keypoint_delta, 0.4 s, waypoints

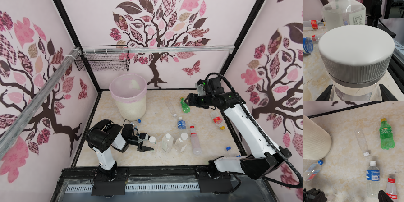R 227 549 469, -33 75 58, 93 34 10, 68. L -6 786 310, 98 17 -14, -15 2 -99, 56. Camera 868, -1 75 66, 100 1 0

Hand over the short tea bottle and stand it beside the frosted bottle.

R499502501494498497502502499 L500500502501500504499500496
